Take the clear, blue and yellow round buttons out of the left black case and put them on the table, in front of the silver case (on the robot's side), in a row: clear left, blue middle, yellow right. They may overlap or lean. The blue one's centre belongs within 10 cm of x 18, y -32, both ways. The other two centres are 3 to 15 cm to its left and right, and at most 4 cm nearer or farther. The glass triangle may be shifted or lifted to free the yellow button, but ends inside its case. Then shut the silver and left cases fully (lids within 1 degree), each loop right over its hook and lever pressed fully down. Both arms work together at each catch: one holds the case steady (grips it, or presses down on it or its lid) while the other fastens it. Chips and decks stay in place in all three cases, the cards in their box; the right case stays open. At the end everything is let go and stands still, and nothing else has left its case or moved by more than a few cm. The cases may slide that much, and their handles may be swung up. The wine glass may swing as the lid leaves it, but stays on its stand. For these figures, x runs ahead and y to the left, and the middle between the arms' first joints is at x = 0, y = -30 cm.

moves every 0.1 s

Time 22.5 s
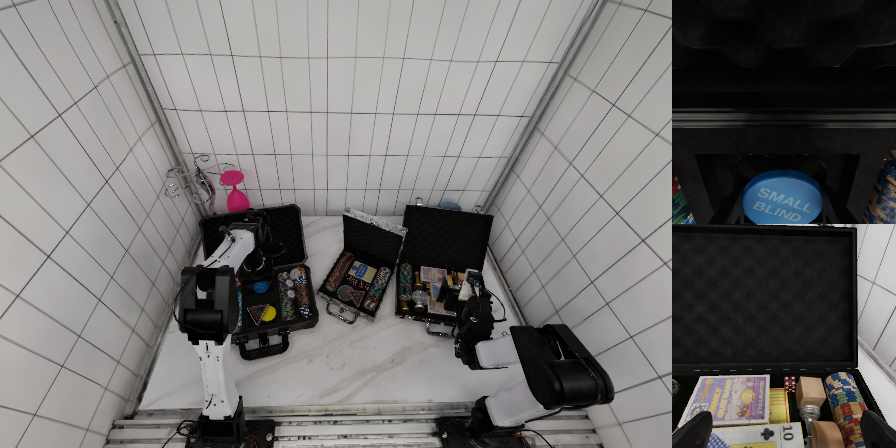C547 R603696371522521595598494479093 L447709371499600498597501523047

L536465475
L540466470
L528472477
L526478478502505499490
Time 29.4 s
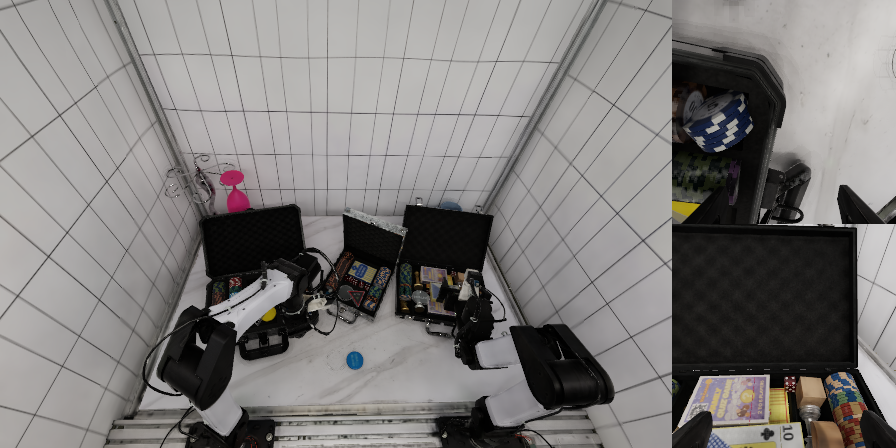C547 R603696371522521595598494479093 L476703337499600499541499409069

L457486512502519499500
L457486511502519499500
L459486511501519499500
L462486510501518499500
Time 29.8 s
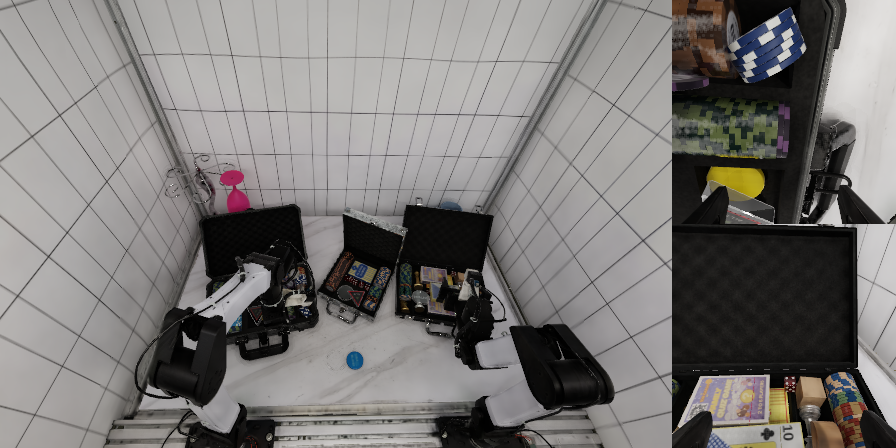C547 R603696371522521595598494479093 L462703342499600499529499404069

L472486508502515499500
L478486508502514499500
L481486508502512499500
L482486508502510499500
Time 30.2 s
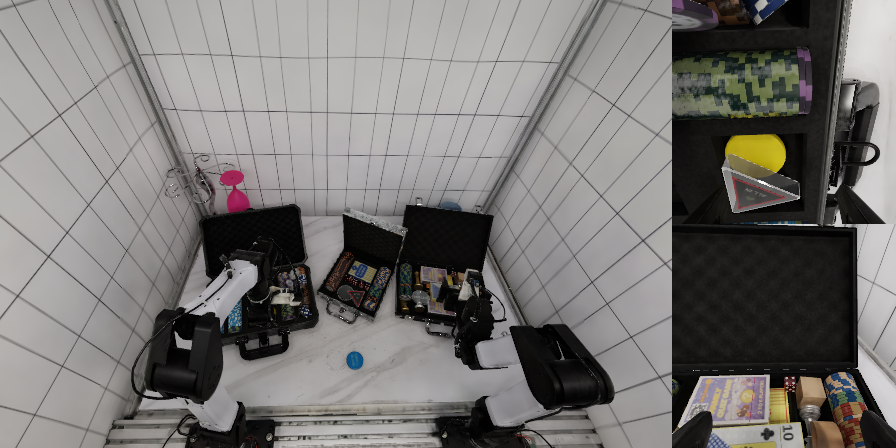C547 R603696371522521595598494479093 L454702344500600500519500402069

L484488506501508499500
L487490504500507500500
L488490503500506500500
L489490503500506499500
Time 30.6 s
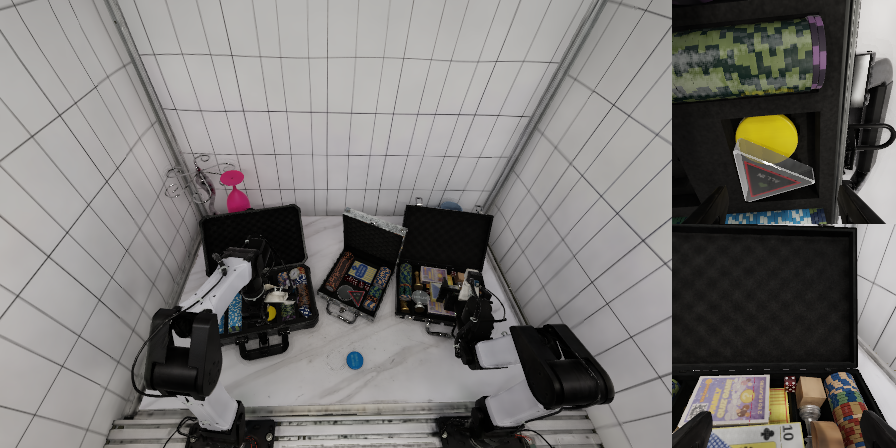C547 R603696371522521595598494479093 L451702346500600500514500401069

L488490503500505499500
L488490503500505500500
L492490502500504500500
L495490501500503499500
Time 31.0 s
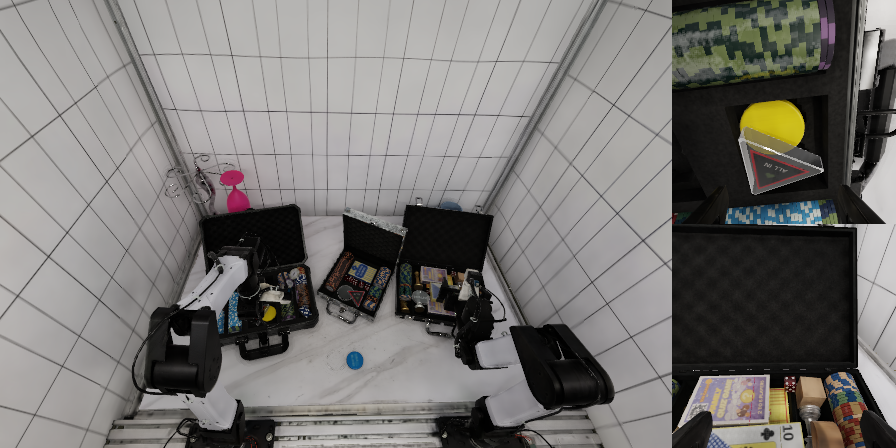C547 R603696371522521595598494479093 L448702347500600500511500401069

L496490500
L496490500
L497490500
L497490500
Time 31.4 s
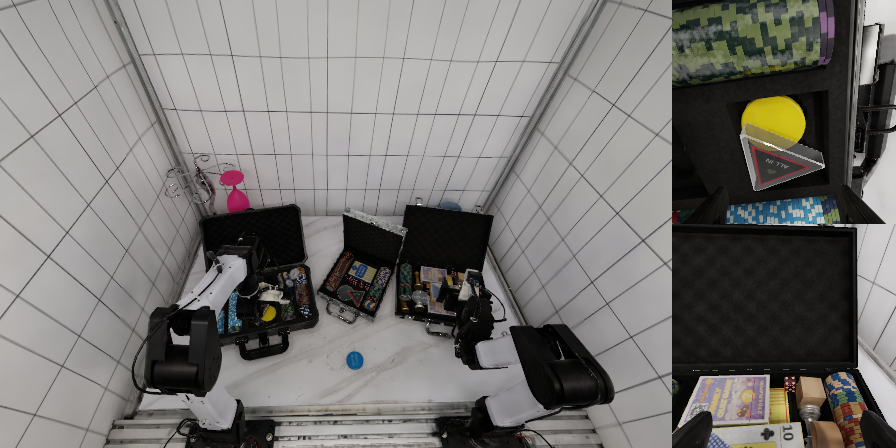C547 R603696371522521595598494479093 L447701347500600500510500400069

L498492499
L499495498
L500496498
L501497500
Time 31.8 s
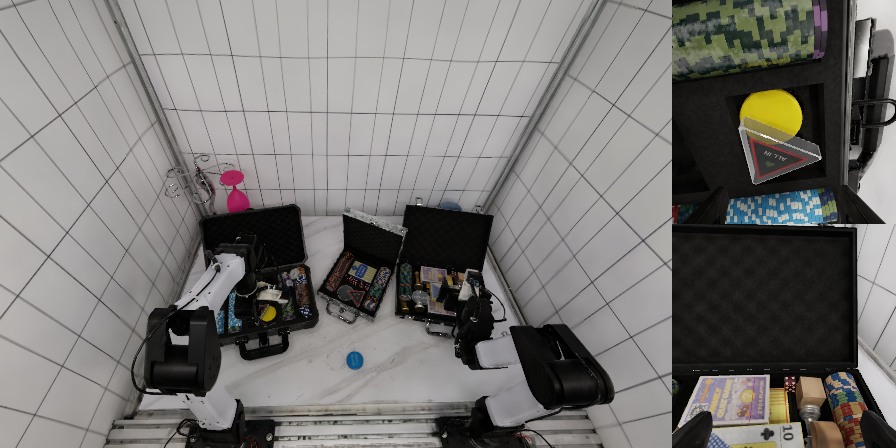C547 R603696371522521595598494479093 L447700347500600498509498400069

L501497501
L501498501
L500498501
L500498501
L500498501
L500498501
hold
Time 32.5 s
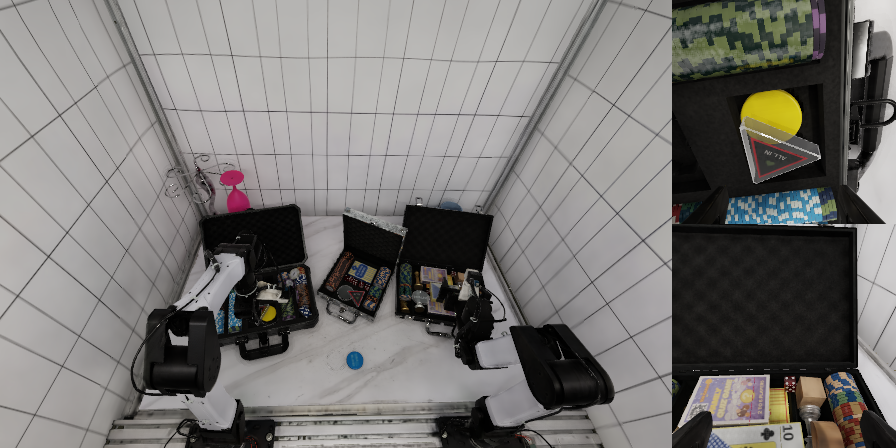C547 R603696371522521595598494479093 L447699347501600499509499400069

hold
hold
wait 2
L500509500501499501500
L500515500
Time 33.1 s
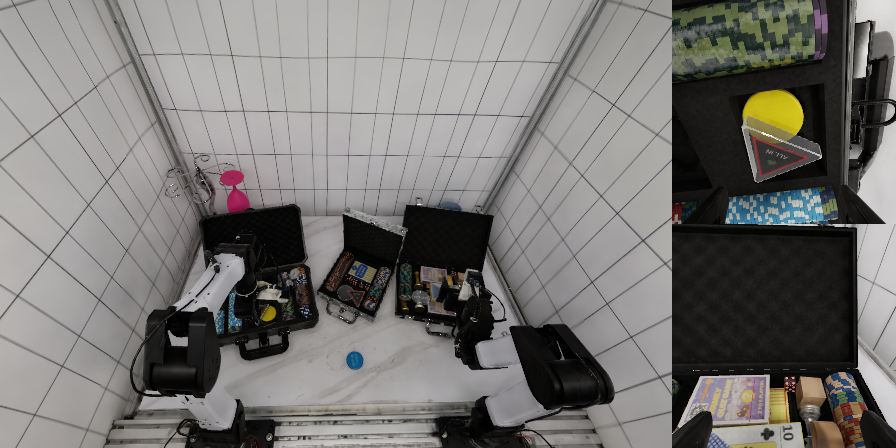C547 R603696371522521595598494479093 L447699347501600500509500400069

L500517499500498501500
L500518499
L500518500
L500520499
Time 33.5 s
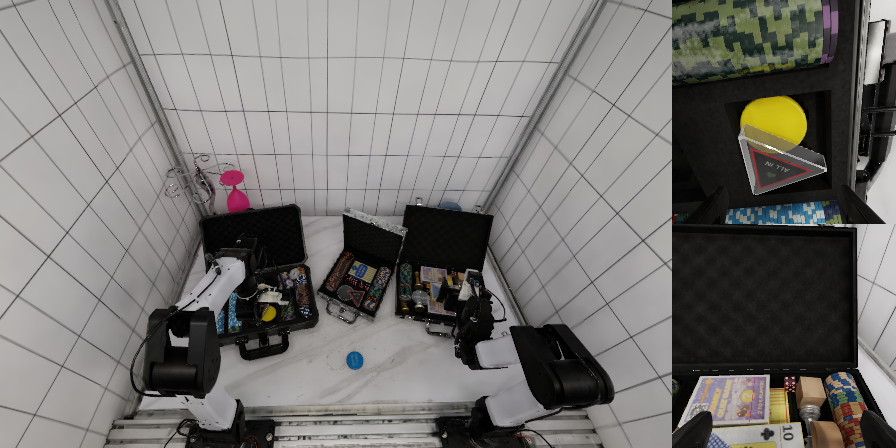C547 R603696371522521595598494479093 L447703347501600501510501400069

L500517499
L499516499
L499517499
L499520497
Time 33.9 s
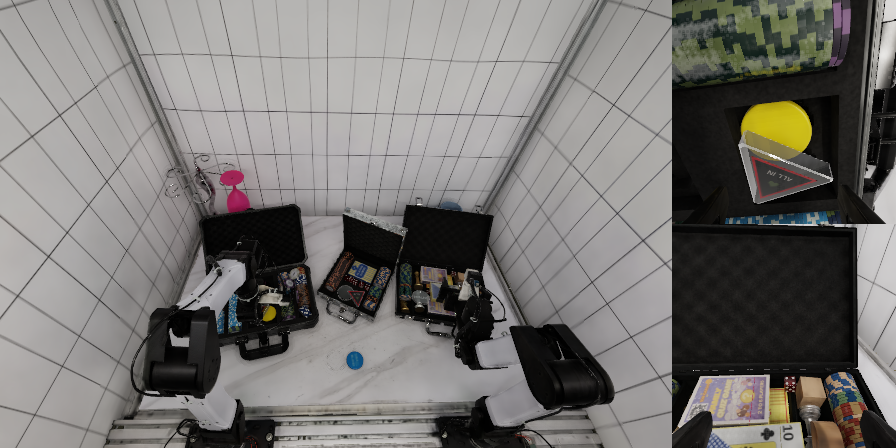C547 R603696371522521595598494479093 L447705347501600502510502401069

L499521497
L499519497497499501500
L499516497497499501500
L499514497497499501500
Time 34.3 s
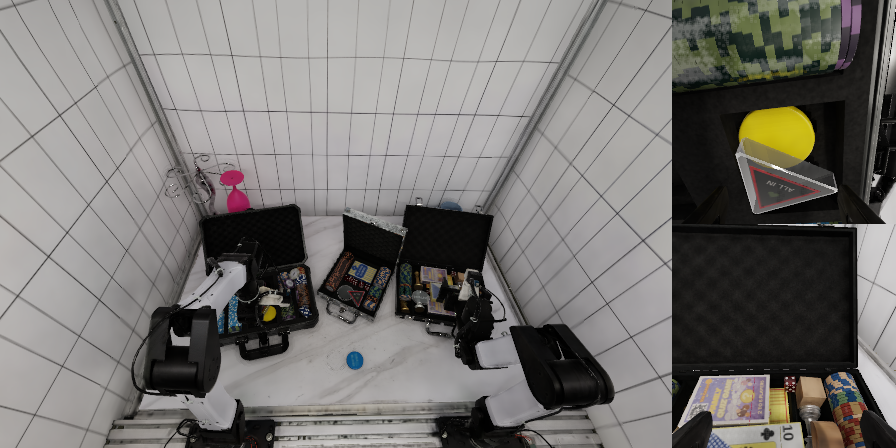C547 R603696371522521595598494479093 L447706348501600503510503401069

L499513496497499501500
L499513495496499501500
L499513495496499501500
L499511496497499501500
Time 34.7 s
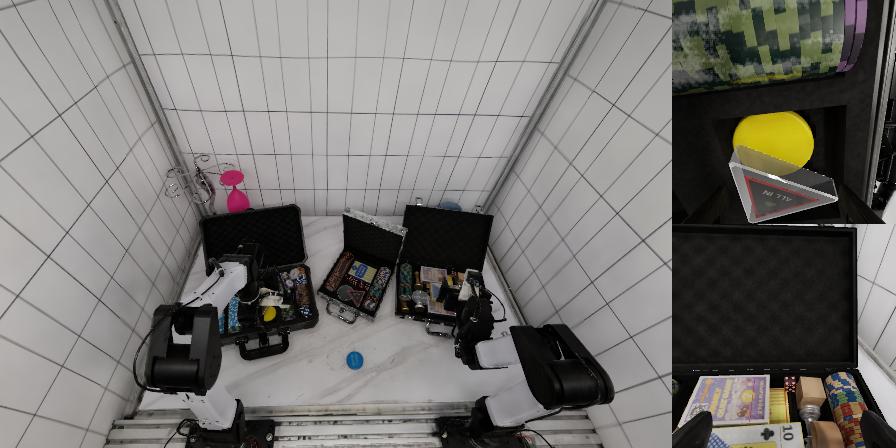C547 R603696371522521595598494479093 L447708347501600501510501401069

L499507497
L499505498
L499505498
L499505498499500501480
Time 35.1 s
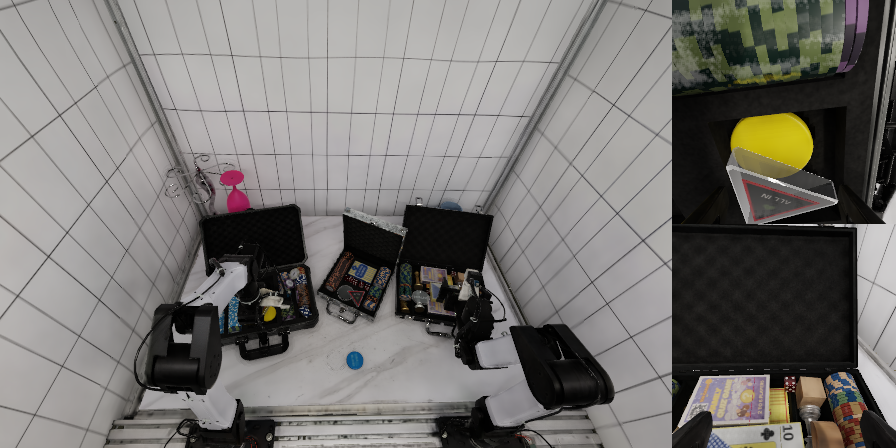C547 R603696371522521595598494479093 L447709347501600501510501401064

L499505498499500501480
L499504499499500501489
L499502499499500501492
L499502499499500501492
L499502499499500501492
L499502499
L499502499
L499502499
L499502499
L499502499
L499502499
L499502499
L499502500
L499494499
L499486499
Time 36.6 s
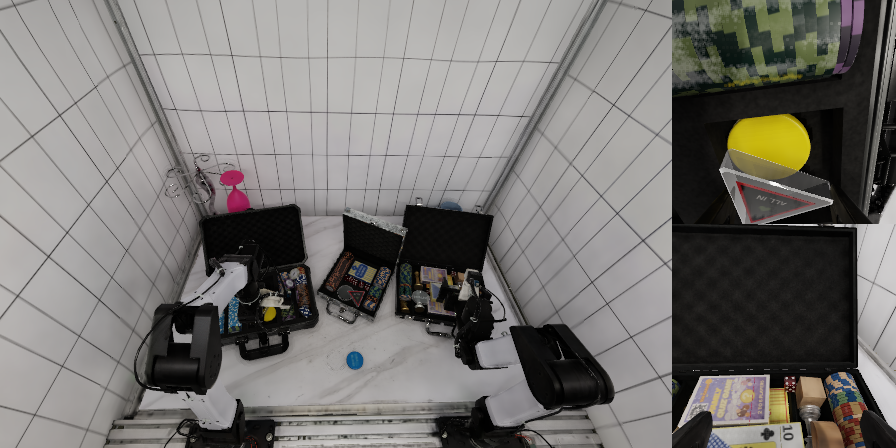C547 R603696371522521595598494479093 L448709347501600500511500401058

L499479501
L499472502
L498475514
L497481526
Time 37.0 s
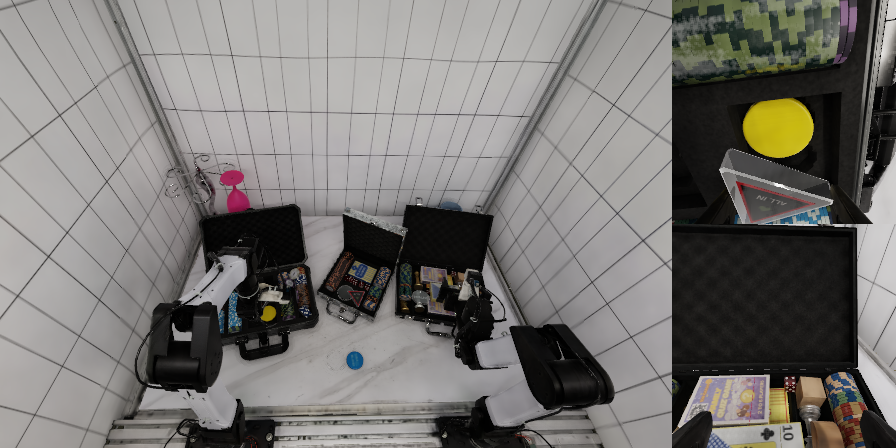C547 R603696371522521595598494479093 L447703349500600499511499401058

L495488536
L494491538
L493490537
L494489533
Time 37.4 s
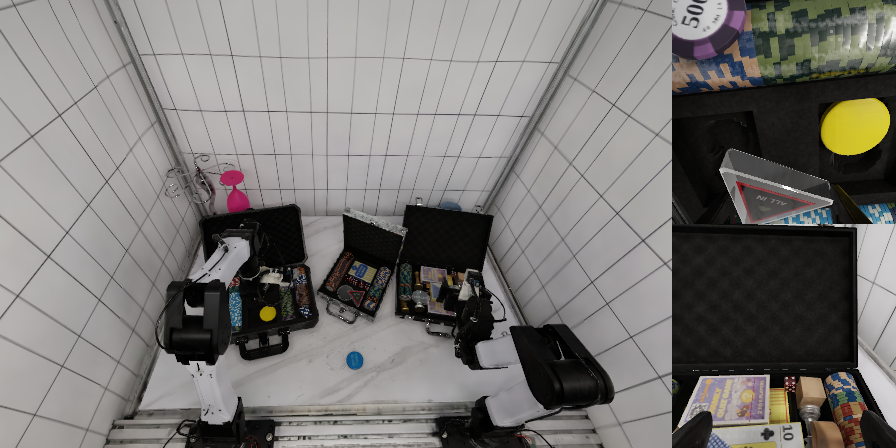C547 R603696371522521595598494479093 L445703363500600499513500401058

L495489524
L495493518
L496496513
L497497512
